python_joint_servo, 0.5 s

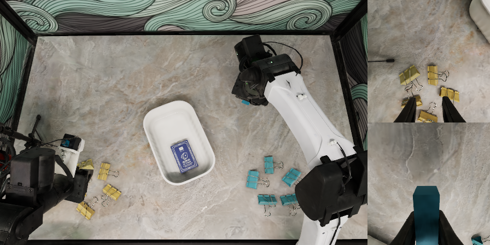R joints 16 127 112 -64 11 40, 468 -200 87, 24 -14 -96, -41 -91 3, 23. L joints -8 57 45 -53 2 4, 230 263 128, 42 -10 -90, -23 -97 1, 36. Camera 166 -4 753, 30 1 -95, 0 -100 -1
right.servo_j([0.287, 2.222, 1.961, -1.109, 0.195, 0.693])
right.gripper.move(0.023)
left.servo_j([-0.146, 1.002, 0.791, -0.918, 0.043, 0.069])
left.gripper.move(0.036)

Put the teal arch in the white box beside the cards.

right.servo_j([0.444, 2.173, 1.944, -1.152, 0.246, 0.872])
right.gripper.move(0.000)
